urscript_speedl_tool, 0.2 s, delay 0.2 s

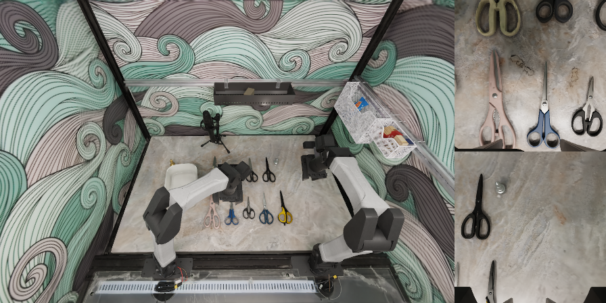R 369 723 445, -1 92 40, 100 0 2, 41. L -1 782 355, -6 97 25, 100 5 3, 73. Camera 878, 0 76 65, 100 0 0

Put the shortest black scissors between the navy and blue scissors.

speedl(in_tool([0.000, 0.000, 0.000, 0.00, 0.00, 0.00]), a=5) # right
rq_move(117) # right
speedl(in_tool([0.039, -0.129, -0.028, -0.01, 0.06, 0.01]), a=5) # left
rq_move(0) # left
